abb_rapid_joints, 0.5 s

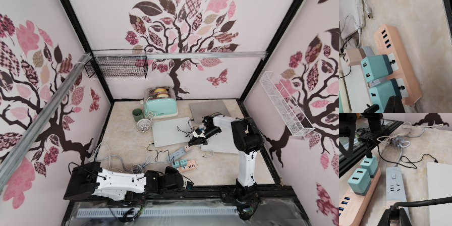R joints 17 121 77 -66 -68 -111, 271 -61 104, -38 86 -35, 91 40 0, 13. L joints -84 69 30 -16 -29 36, 106 33 87, 53 -45 -72, -73 19 -66, 0. Camera -125 70 883, 64 0 -77, -1 -100 -1
T_ROB_R: MoveAbsJ [16.6,120.6,77.2,-65.8,-68.1,-110.6], vmax, fine, tool0;
T_ROB_R: g_MoveTo 13.3;
T_ROB_L: MoveAbsJ [-84.3,68.7,29.7,-15.5,-28.9,35.6], vmax, fine, tool0;
T_ROB_L: g_MoveTo 0.0;

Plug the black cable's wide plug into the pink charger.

T_ROB_R: MoveAbsJ [16.4,122.1,76.3,-63.7,-67.1,-111.1], vmax, fine, tool0;
T_ROB_R: g_MoveTo 0.0;
